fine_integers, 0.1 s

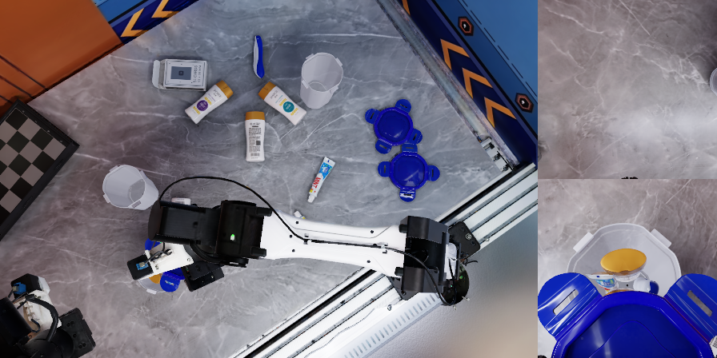R 291 102 175, 7 54 -84, 99 -15 -1, 86. L 288 314 197, 18 -2 -98, -11 -99 0, 0. Camera 216 -34 1023, 12 -8 -99, -56 -83 0
29055,10250,17521,-20519,-17567,-5947,8647,28760,31354,19716,31111,-1767,2897,0

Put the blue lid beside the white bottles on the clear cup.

28391,11157,18416,-20109,-17889,-5992,8026,29102,31810,20608,30965,-1899,3685,0
